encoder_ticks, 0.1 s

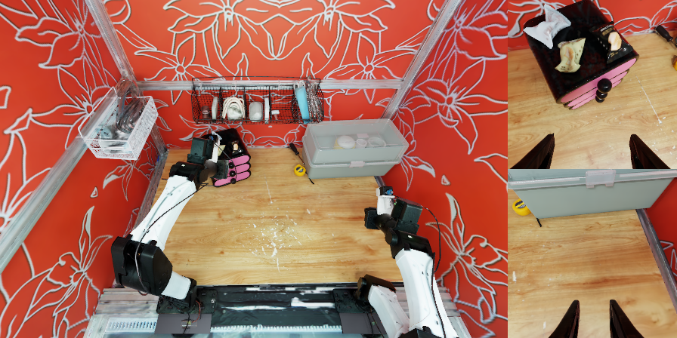R joints -18 45 35 -30 -9 -8, 265 -363 162, 76 -8 -64, -10 -99 1, 31. L joints -14 85 81 -40 -3 -3, 411 213 251, 71 -12 -70, -16 -99 1, 68. Camera -122 69 874, 64 0 -77, 0 -100 -1
1848,2563,2446,1704,1943,1954,31,1893,3018,2973,1590,2014,2010,68

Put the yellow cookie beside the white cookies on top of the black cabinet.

done
